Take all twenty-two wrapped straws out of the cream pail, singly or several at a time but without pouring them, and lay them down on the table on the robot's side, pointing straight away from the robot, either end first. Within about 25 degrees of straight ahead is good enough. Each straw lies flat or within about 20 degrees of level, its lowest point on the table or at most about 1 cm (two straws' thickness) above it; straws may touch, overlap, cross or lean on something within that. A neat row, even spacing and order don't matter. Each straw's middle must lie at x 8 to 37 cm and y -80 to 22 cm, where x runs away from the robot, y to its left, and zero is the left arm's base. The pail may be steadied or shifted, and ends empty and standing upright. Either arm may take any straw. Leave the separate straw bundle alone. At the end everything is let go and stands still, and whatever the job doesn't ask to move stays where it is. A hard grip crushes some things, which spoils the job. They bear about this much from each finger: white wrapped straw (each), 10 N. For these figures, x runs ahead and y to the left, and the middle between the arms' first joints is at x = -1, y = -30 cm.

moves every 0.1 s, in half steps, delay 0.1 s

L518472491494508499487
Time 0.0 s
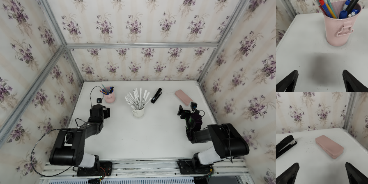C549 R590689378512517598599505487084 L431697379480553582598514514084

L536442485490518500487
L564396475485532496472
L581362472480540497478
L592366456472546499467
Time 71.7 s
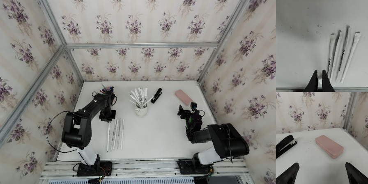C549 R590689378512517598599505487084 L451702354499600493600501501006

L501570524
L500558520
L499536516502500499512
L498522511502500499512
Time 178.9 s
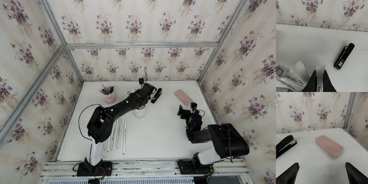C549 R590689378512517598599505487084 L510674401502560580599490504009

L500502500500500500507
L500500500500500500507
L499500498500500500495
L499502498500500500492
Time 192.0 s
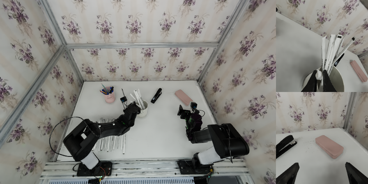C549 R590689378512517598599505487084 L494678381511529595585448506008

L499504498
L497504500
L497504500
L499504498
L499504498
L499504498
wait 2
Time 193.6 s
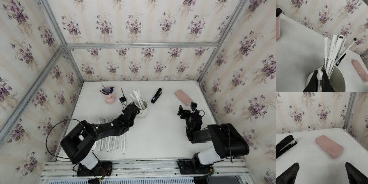C549 R590689378512517598599505487084 L491676379509532594586450509006

L469350486497504512500
L496350488490506520500
L511360492486506528500
L526368491481506534500
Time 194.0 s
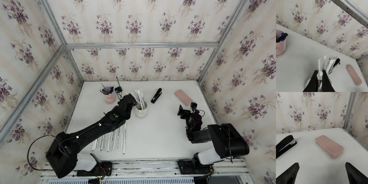C549 R590689378512517598599505487084 L488650379507531595587452509006

L532380489477504540500
L549412469472512543500
L556438448471518544500
L568478417468530544500
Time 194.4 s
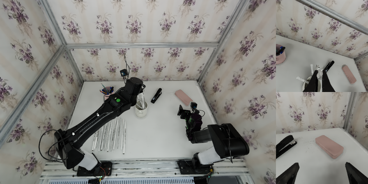C549 R590689378512517598599505487084 L496625380506536593593464508006

L577504400467540542500
L551540407465548544500
L524560422466554541500
L479584448464560539500
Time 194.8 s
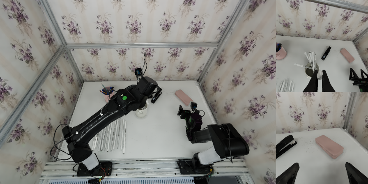C549 R590689378512517598599505487084 L509624367516551585598483492006

L450590463464566535500
L433584470467570530500
L442572469470576523500
L465558466475574516500
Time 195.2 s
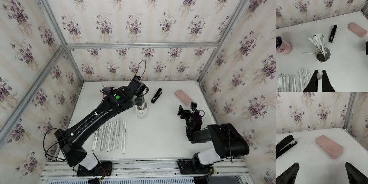C549 R590689378512517598599505487084 L498641364521571567596500471006

L480550467478568514500
L500524470486550505500
L510504473494536499500
L514492479499522496500
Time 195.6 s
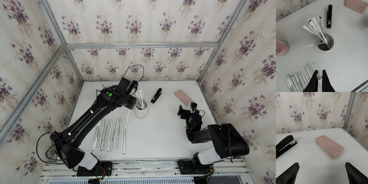C549 R590689378512517598599505487084 L492650362528581551585503448006

L511490484500514493500
L506488488501510492500
L504488489502508493500
L503486490502504493500
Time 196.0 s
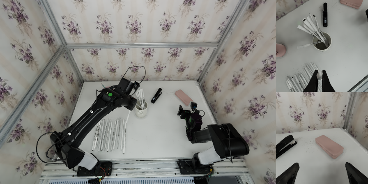C549 R590689378512517598599505487084 L493651361531582548582502443006

L504484495504502495500
L503488500
L502494503
L502496503
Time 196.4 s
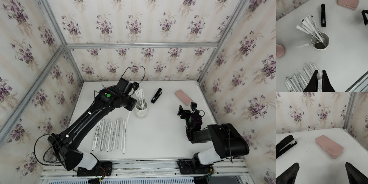C549 R590689378512517598599505487084 L493649359534581548581501441006

L502496503
L501496504
L501496504
L501498504
L500498503
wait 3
L468516497491492502500
L435534493484484505500
L390560487472474509500
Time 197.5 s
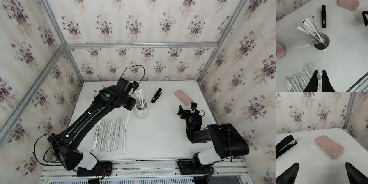C549 R590689378512517598599505487084 L492649361533581549582501443006

L363584470460470513500
L351594461452468513500
L352598456450470513500
L356598450448472514500
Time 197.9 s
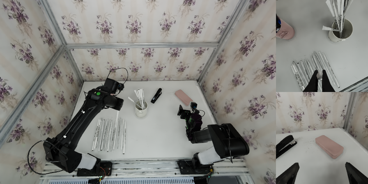C549 R590689378512517598599505487084 L469659361520589541592497462006

L359598448448472514500
L360598450447472512500
L361604451444474512500
L364606452443474510500
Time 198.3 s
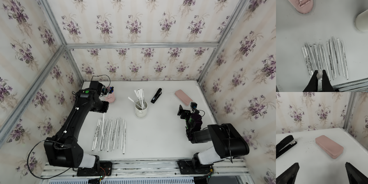C549 R590689378512517598599505487084 L444671358507597525598497483006

L367604449446476511500
L396606458454482509500
L422610466460488507500
L462616486472496503500
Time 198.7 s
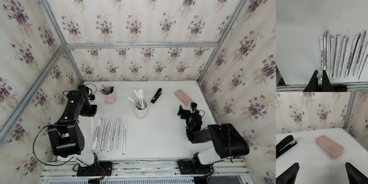C549 R590689378512517598599505487084 L423686355501600505600499501006

L485618504481500502500
L497614510488502501500
L500608513491502502500
L500590507494502502500
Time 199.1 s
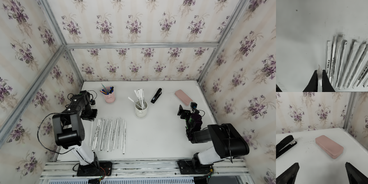C549 R590689378512517598599505487084 L419703357500600497600500502006

L501574502
L504548495494502502512
L506530491493502500512
L507522482490502500507
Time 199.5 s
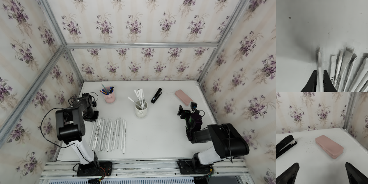C549 R590689378512517598599505487084 L418711360500600499600500502014

L511520474487502500500
L511520472486502498500
L512520469486502498500
L510518470486500498500
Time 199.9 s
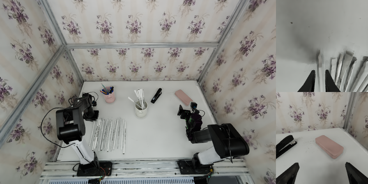C549 R590689378512517598599505487084 L418712361499600500600501502017

L506512475489500498500
L504504485492500499500
L503500490
L501500494
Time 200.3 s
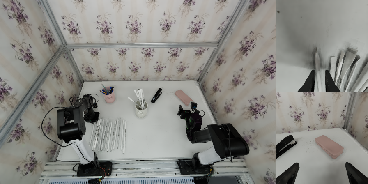C549 R590689378512517598599505487084 L419714358500600496600500501017

hold
hold
hold
L502474503
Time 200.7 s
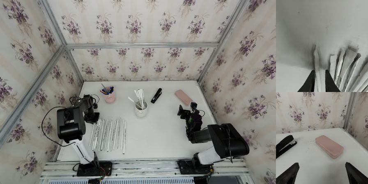C549 R590689378512517598599505487084 L419714357500600494600500501017

L504452505504498499500
L529424516513490498500
L554402525526482495500
L594394535541470492500
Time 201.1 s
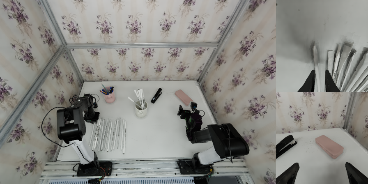C549 R590689378512517598599505487084 L421710357500600494600500503017

L621398545552460486500
L637410547557450480505
L641422549559444476505
L640424558562440476500
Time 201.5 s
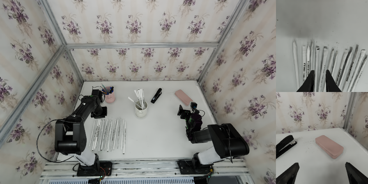C549 R590689378512517598599505487084 L440696361503599516599495515021

L639418566566436475500
L633412571569434476500
L627408573571432475500
L621404575572430473506
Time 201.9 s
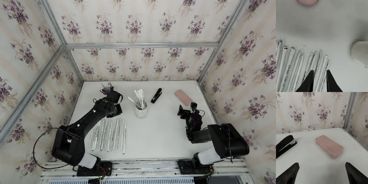C549 R590689378512517598599505487084 L466688366504591541593481531022

L619394579574430472506
L600398580568436474500
L580408570562442476500
L537430552546456481500
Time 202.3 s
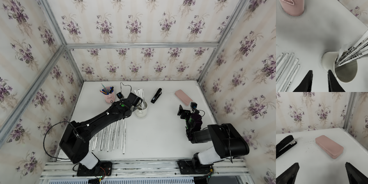C549 R590689378512517598599505487084 L488679372498576564582464544027

L509446538532468486500
L492456529522480489500
L495460524518488491500
L498466521517492492500
